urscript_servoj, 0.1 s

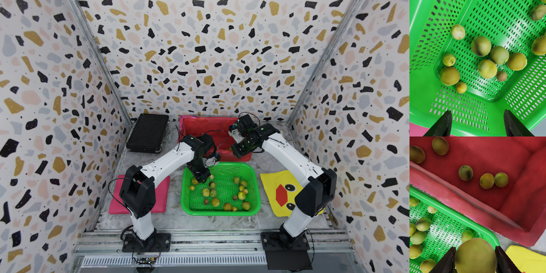R joints 30 99 96 -64 2 2, 352 -114 211, 33 14 -93, 48 -88 4, 42. L joints -39 103 90 -75 8 18, 247 70 148, -6 -14 -99, -83 -54 13, 60. Camera -121 69 891, 64 -2 -77, -1 -100 2
servoj([0.5158, 1.7284, 1.6725, -1.1176, 0.0318, 0.0326]) # right
rq_move(141) # right
servoj([-0.6837, 1.8030, 1.5663, -1.3028, 0.1472, 0.3060]) # left
rq_move(95) # left

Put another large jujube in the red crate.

servoj([0.4976, 1.7411, 1.7291, -1.0808, -0.0125, 0.0246]) # right
rq_move(153) # right
servoj([-0.7106, 1.8595, 1.5477, -1.2943, 0.1771, 0.3224]) # left
rq_move(93) # left
